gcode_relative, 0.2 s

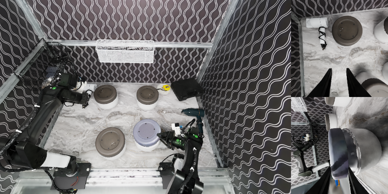R 146 -205 134, 43 83 -35, -16 -32 -93, 38. L 341 250 242, 51 -7 -86, -14 -99 0, 34. Camera -153 -94 885, 62 -3 -78, -1 -100 3

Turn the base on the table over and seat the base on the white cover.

T1 G91 G1 X-2.1 Y-0.8 Z-0.1 A-0.6 B-0.1 C-0.1 S27.0
T2 G91 G1 X0.0 Y0.0 Z0.0 A0.0 B0.0 C0.0 S34.2
